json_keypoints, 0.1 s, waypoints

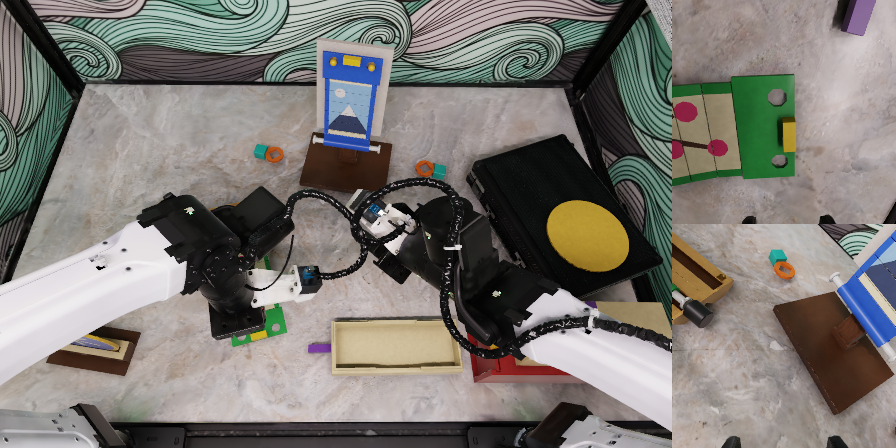R 310 -69 152, 69 52 -50, 72 -60 35, 38. L 181 117 100, -5 -5 -100, -97 -24 6, 30. Camera 11 -5 708, 47 -1 -88, 0 -100 1
{"right": {"points": [227.6, -132.2, 212.7, 289.4, -51.8, 142.2, 331.1, -86.9, 162.8]}, "left": {"points": [186.1, 122.6, 219.5, 156.6, 110.7, 101.2, 204.6, 122.8, 98.4]}}

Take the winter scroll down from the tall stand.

{"right": {"points": [226.9, -129.6, 235.8, 300.1, -52.1, 174.3, 334.0, -91.1, 189.1]}, "left": {"points": [173.4, 107.5, 205.2, 149.8, 99.4, 85.3, 197.0, 113.8, 85.2]}}
